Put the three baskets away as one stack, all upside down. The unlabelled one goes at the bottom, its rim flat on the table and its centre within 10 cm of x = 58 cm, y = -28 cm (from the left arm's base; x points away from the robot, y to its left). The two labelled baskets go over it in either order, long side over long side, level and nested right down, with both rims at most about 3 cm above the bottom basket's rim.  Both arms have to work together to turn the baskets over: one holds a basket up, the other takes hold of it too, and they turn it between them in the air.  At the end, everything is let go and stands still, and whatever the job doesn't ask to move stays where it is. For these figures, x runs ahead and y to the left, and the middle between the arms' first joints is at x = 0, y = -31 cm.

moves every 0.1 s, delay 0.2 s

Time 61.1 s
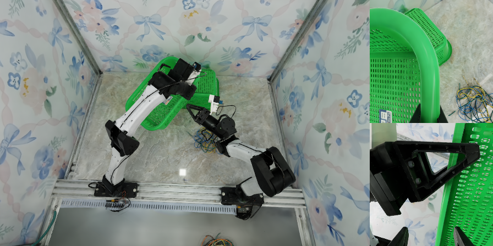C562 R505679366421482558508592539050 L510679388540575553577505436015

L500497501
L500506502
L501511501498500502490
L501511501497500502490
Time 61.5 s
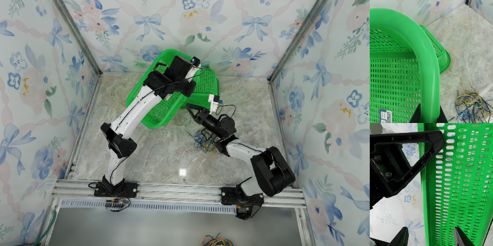C562 R505679366421482558508592539050 L510672388543569558577505437015

L501510501497500502490
L501510501498501502490
L501510500498501502490
L501510500498500502490
L501510501498500502490
L501509501
L501508500
L500504499
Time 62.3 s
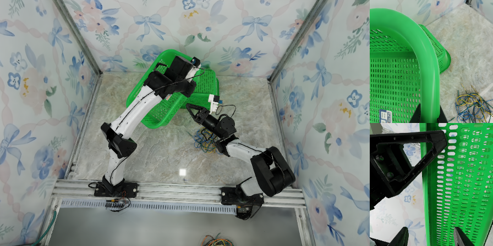C562 R505679366421482558508592539050 L510674389542570557577506437015

hold
L499498499
L499498499
L499498499
L499498499
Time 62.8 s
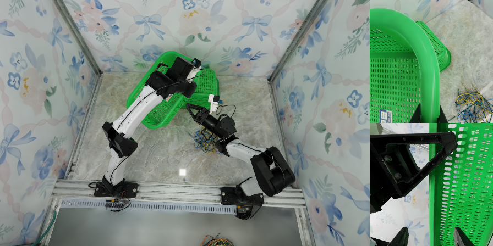C562 R505679366421482558508592539050 L510675389541572556577506437015

L500498499
L500497499
L500497500
L499497500
L499497500
L499497500
R492500506 L499497500
R484500511499500501500 L499497500
R478498517 L499497500
R476498519 L499497500
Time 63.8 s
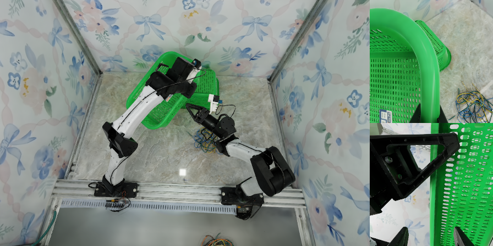C562 R503678367420482558507592539050 L511675388541572556577506436015

R482498517 L499497500
R485500515 L499497500
R492504510 L499497500
R496507507 L500497500
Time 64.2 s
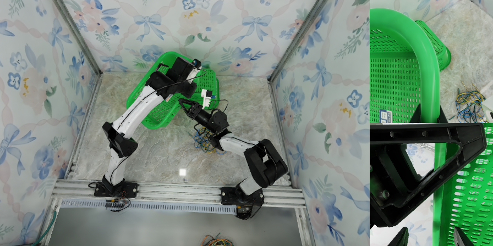C562 R496676371420480557506591540050 L510675388541572556577506437015

R499507506 L502498498
R499507505 L502498498
R499507505 L502498498
R499507505 L502498498
R499507505 L502498498
R499506504 L503498498
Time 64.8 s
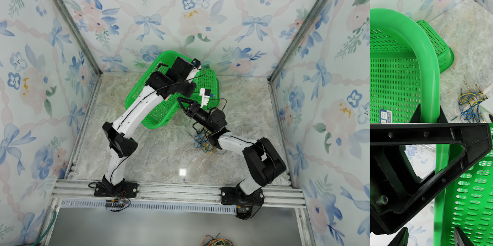C562 R495676372421480557506591540050 L509675389539572558578508438015

R500505503 L503498497
R500504502 L504498497
R500504501 L504498497
R500504501 L503498497
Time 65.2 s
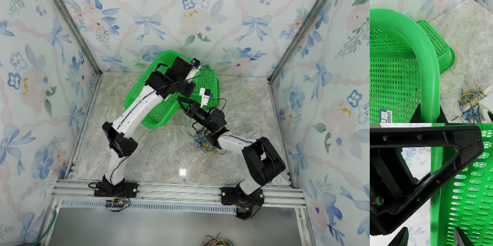C562 R495677373421481558507592539050 L509675390539572558578508438015

R500504501 L503498497
R500504501 L503498497
R500503501 L503498497
R500503501 L503498497
R500503501 L503498497
R500503501 L503498497
R500503501 L503498497
R500503501 L503498498
R500503501 L503498498
R500502500 L503498498
R500502500 L503498498
R500502500 L503498498
L502498498
L502498498
R500501500500500500460 L503498498
R500501500500500500460 L502498498
R500497498501499501465 L502500499
R500497498501499501486
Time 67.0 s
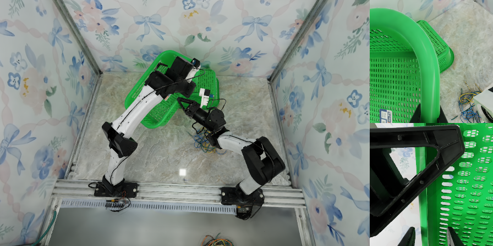C562 R495678374421482559508592538014 L509675389540572557577506437015

R500498499500499501490
R500498498500499501490
R500498498500499501490
R505492499502500496490 L505492502502500496490
R510487501504500491490 L509484503504501491490
R516479501507500484490 L515469503507501484490
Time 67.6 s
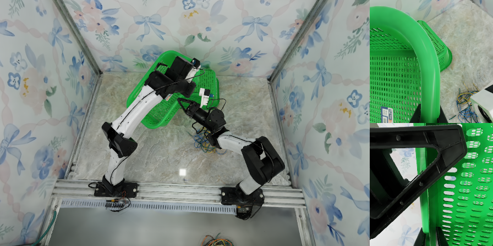C562 R495678373421482559508592539011 L510675389541572557577506437015

R521472502509501479490 L519458503511502478490
R523470502511501476490 L521453503512503475490
R525470503511502475490 L522454502512504474490
R527472504511503475490 L523456502512505473490
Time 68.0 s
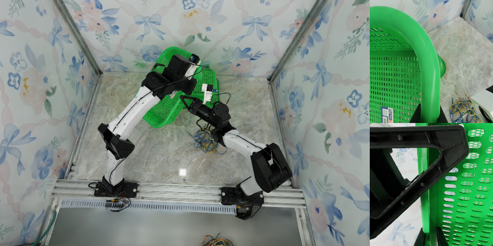C562 R500671374419493558525586545011 L513665389552559562578496437015

R527474503510504474490 L523458501512506473490
R528475503510505475490 L523460500512506473490
R528474503511506475490 L522460499513507474490
R528475503512506475490 L522461499514507474490
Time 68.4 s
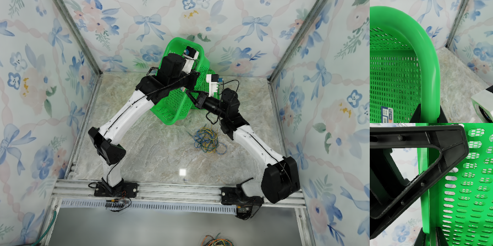C562 R506663375419509558547571553011 L517651389566536566574482436015

R529474503513506475490 L521461498515508474490
R529473502514506475490 L520461497516508473490
R528472502514506475490 L519461496516507473490
R527472502515505475490 L516462496517507473490
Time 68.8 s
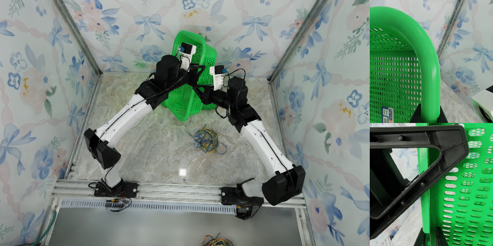C562 R514657376426526563565551556011 L522642388575512565565469431015

R526472503515505476490 L514463496517506474490
R525474504515504476490 L512466496517505473490
R525475505515504475490 L511468497517505473490
R527477507515505475490 L511472500516505472490
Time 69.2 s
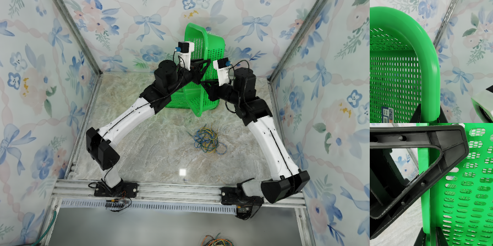C562 R521650376438537569578527556011 L525632386578485561552461424015

R528480508514505474490 L512477502515505471490
R528482508512505474490 L512481503514505471490
R527482508512505473490 L509483503514504470490
R526481508512504474490 L508483503514503470490
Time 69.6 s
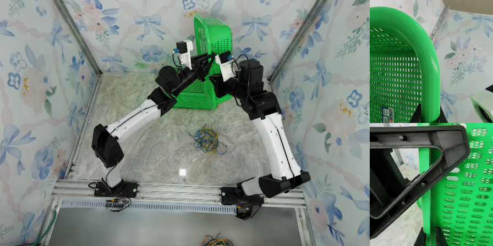C562 R530644377453545576585499553011 L529624385574459554537457418015

R526479508512503474490 L508483503513502470490
R526479508511503474490 L506484503512502470490
R526480509510503474490 L505487505511501470490
R523484509509503476490 L504492506510501472490
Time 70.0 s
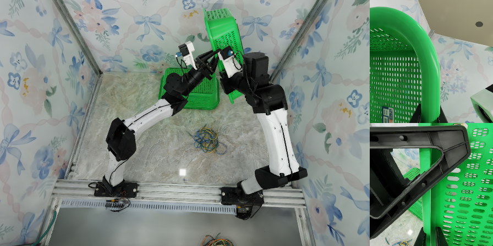C562 R539639379472550582583471547011 L534619386562436546519455412015

R520488508507502478490 L503497507508500474490
R514493507504501483490 L500502507505499480490
R509496506502500487490 L498505507503498484490
R503499505501499493490 L496506506502497489490
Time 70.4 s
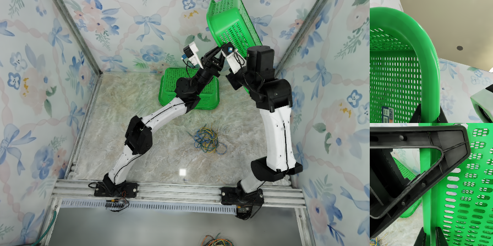C562 R548633381488550586575448540011 L538615387546420538503459409015

R500501504501498496490 L495507505501497493490
R497502504 L494507505501496495490
R496501504 L494507505501496496490
R496501504 L494507505501496496490
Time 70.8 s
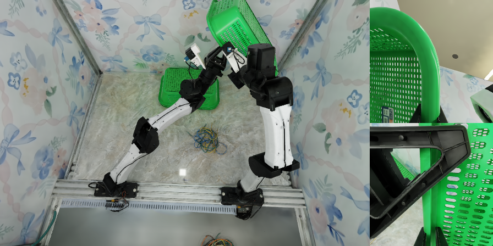C562 R549633381492550586573444540011 L538615387542417538500459409015

R496501504 L494507505501496496490
R496501504 L494506505501496496490
R495500503 L495505505501497497490
R495499502 L496503504501497499490
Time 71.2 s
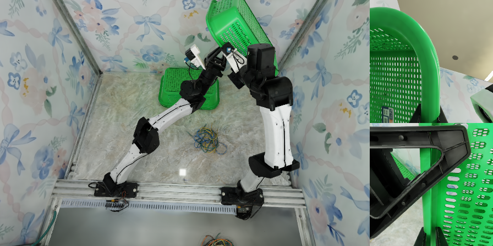C562 R549633381492550586571442541011 L538616387539416538500459409015

R496498501500499503490 L497502503
R497498501500499504490 L498501502
R497497500500500504490 L498501502
R496498500500500504490 L499501502
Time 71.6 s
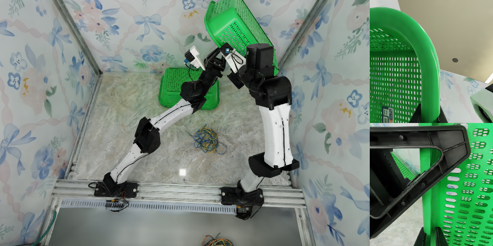C562 R549634382492551586570441541011 L537616388538416538501459409015

R497498499500500504490 L499501502
R499498499500501503490
R499498499500501503490
R499498499 L501501501
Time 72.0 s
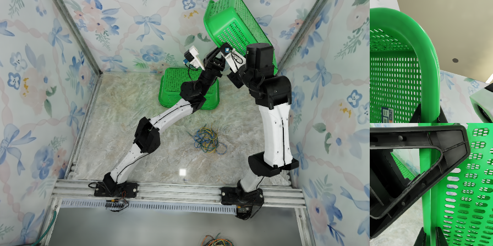C562 R548634382491551586570442542011 L537616388537415538501460409015

R500498500
R501498499
R501497500
R501497500
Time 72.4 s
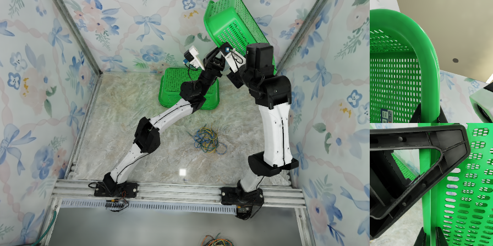C562 R548634382490551585571444542011 L537616388537415538502460409015

R502497500
R502497500
R502497500
R501497500 L501501501500500500528
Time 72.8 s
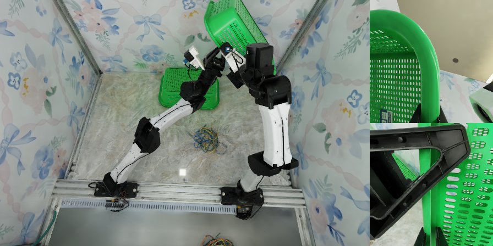C562 R548634382490551585572444542011 L537616388537415538502460409015

R501497500 L501501501500500500528
R502497500 L501502502499500501523
R505495500504500496490 L504506511495499503500
R506495500504500496490 L504507511495499503500
R505494500504500496490 L504506510496499503500
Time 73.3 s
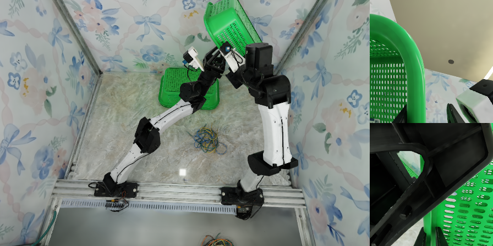C562 R547635382487552584574448543011 L536615385535413534500463407042

R505493499503500496490 L502511507496499503500
R504492499503500497490 L499516504496499502500
R503492499503501499490 L494524499497499502500
R502494499 L485523491
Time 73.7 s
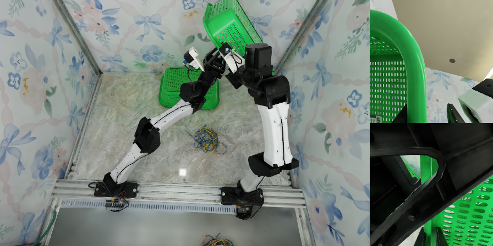C562 R547635382489552585572445543011 L537618387538415537501461408042

R514497499502499502490 L479521485501499497500
R528496498503497505490 L474518481503499495500
R528514504505492501490 L455495490504495499500
R518525508509488497490 L437476501504492505500
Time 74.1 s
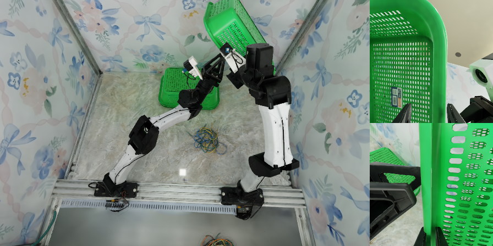C562 R551637382490553584571445543011 L535630385542418540502457410042

R487536515510484491490 L420462504504489510500
R465535523512483488490 L406457507504486512500
R453533528514486486490 L410476502500484516500
R450533525514489485491 L424500499495485520500
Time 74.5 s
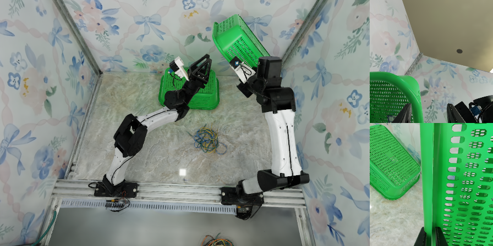C562 R557654384489556582563440549010 L514622384545420540513462408042

R454530521515493485491 L436530500489483522500
R459527519516497485491 L443547500486482523500
R459529520516499485491 L452562505484477522500
R458535520515500484491 L457568511484473521500
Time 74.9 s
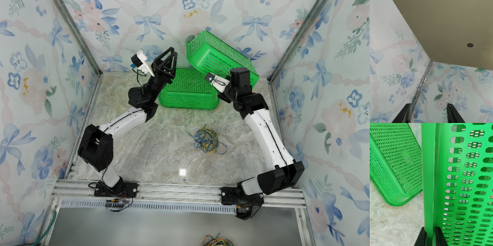C562 R541672389487555583543428554010 L488622380552430549534464413042

R457541521515500484491 L460568517486469520500
R458544521515501483491 L457568522486465520500
R459542523516502484491 L441560521488463520500
R460539526517503485491 L429554515489462520500
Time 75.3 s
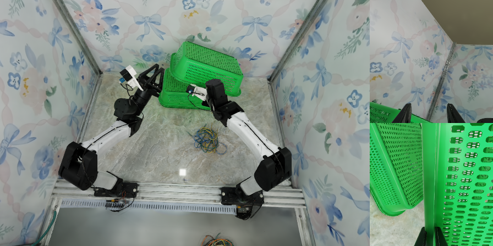C562 R527689393493550587524417550010 L477640380551448568561466428042

R465533527517503487491 L420548506490464519500
R470529526516503489491 L419546499490466519500
R478521522515503492491 L429546498490470518500
R482515519513504494491 L439547500489473516500
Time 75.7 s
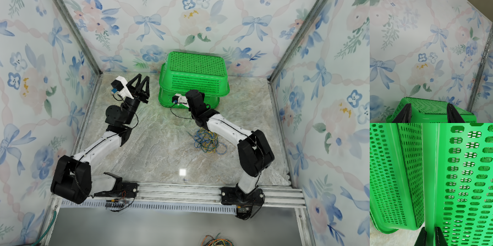C562 R514706401501542591506409542010 L455654382535462586586476455042

R487506514511503497491 L456541505489478513500
R489500511509503499491 L467535508490482511500
R492492508507502502491 L478523508493487507500
R493488506506502504491 L482515506496490504500
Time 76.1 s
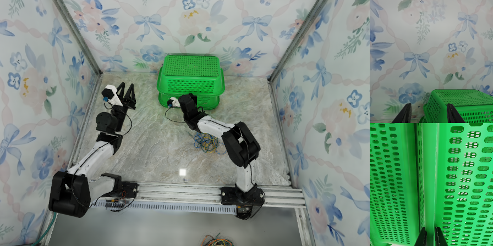C562 R511714405505536593497407536010 L442664381522473594596487474042

R494489504505501504491 L485512504497492502500
R494492503504501504491 L486511504497493501500
R494494502503500503491 L487510504497493500500
R494495501502500503491 L487509504497494500500
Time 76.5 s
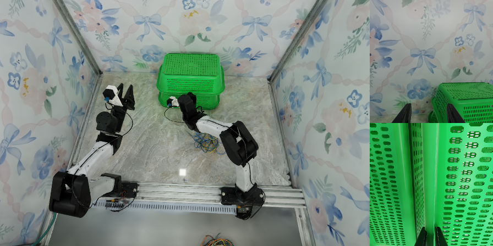C562 R511713406506532594498405533010 L441666382520474595597491477042

R495497501502500503491 L489509503498495500500
R496498501 L493507503498497500500
R498500500 L498505502
hold
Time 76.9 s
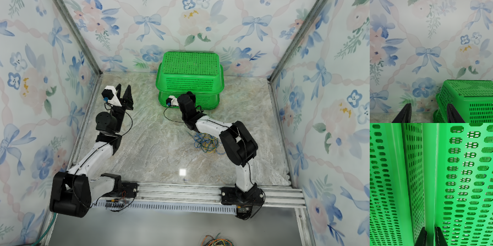C562 R509711407506530595499405530010 L438668383515476596598491482042

hold
hold
hold
hold
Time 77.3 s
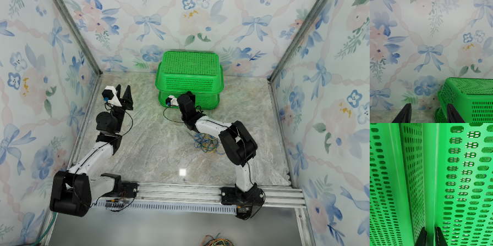C562 R509711407506530595500405530010 L437668383515477596598490483042

R500511501506501501491
R500523503512502501491
R501541502511502500491
R502556499506501498491
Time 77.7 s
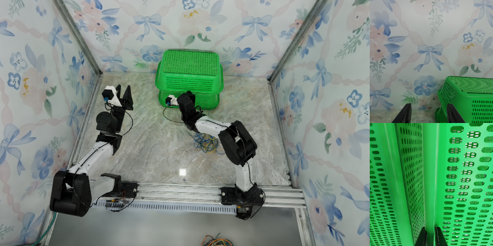C562 R509712408506525597503403525010 L437668383515477596598490483042

R503552498503500498491
R502542499503500500491
R501531499504500501491
R502527499503500501491
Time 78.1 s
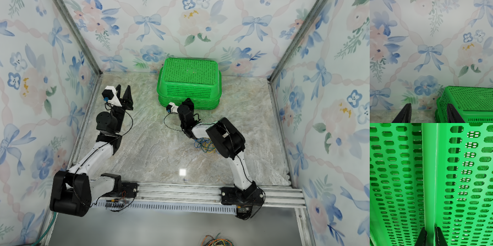C562 R509732408508523597501403523010 L437668383515477596598490483042

R502523498
R502519497
R503512497
R503508497
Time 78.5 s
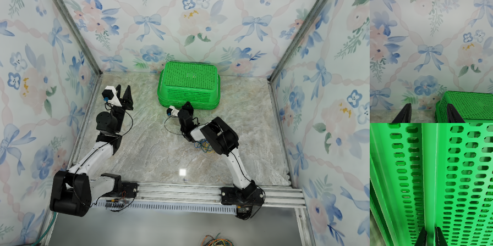C562 R509739408507520598503402520010 L437668383515477596598490483042

R503506497
R503506497499499497491
R503507497498499497491
R503508497498499497491
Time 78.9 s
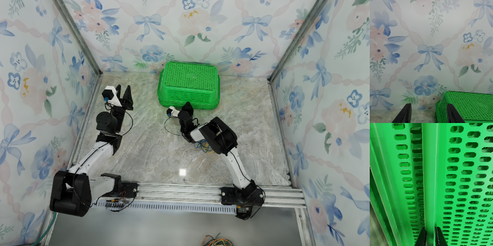C562 R509739408507518598504402518010 L437668383515477596598490483042

R503507498498499497491
R502505499
R501503500
R500502500
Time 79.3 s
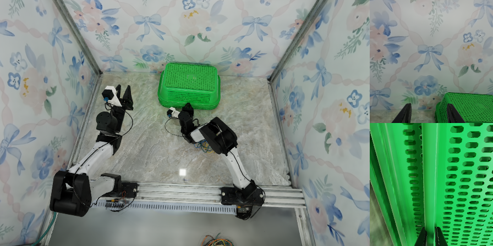C562 R509740407508519598502402519009 L437668383515477596598490483042

hold
hold
R500501500500500500515
R500502500500500500515
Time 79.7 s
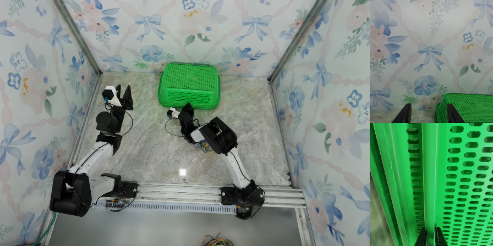C562 R509740407507520598501402520009 L437668383515477596598490483042

R500502500500500500513
R501505500
R501505500
R501505499
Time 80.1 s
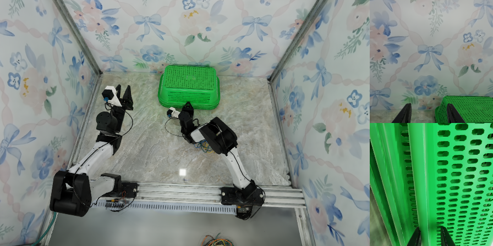C562 R509739407507518598502402518021 L437668383515477596598490483042

R500505495495500499500
R500505491492500499500
R501504481486500499500
R500500471482500500500
R497481468486500501500
R495468469491500502500
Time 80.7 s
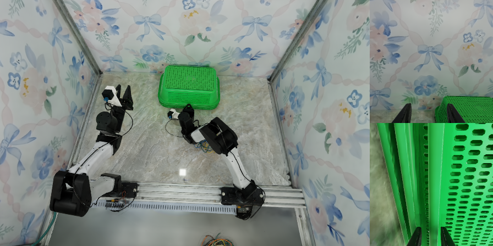C562 R510743404508528596501404528021 L437668383515477596598490483042

R498463470494500501534
R503463470496501499534
R506468475497502498540
R506473480497502498539
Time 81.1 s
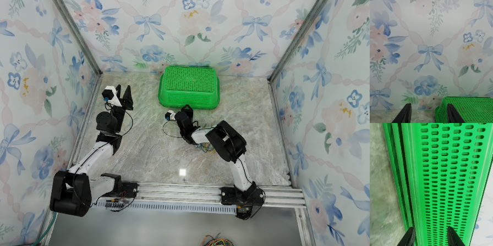C562 R507732396505533594503406533053 L437668383515477596598490483042

R506484487497503498529
R507493491497503498511
R506496493498502498500
R505495494
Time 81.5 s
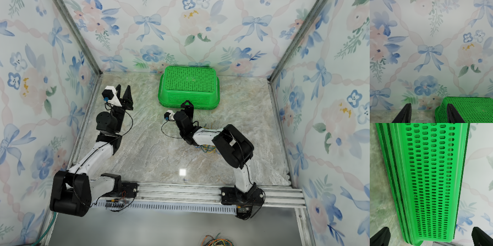C562 R507727392506534594503406534090 L437668383515477596598490483042

R504493495
R504493495
R503492495
R502493497
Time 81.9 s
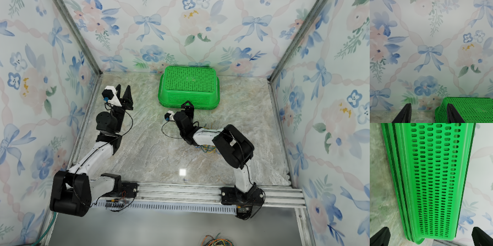C562 R508727392506535593502406535090 L437668383515477596598490483042

R501497498
hold
R501502500
R500501500
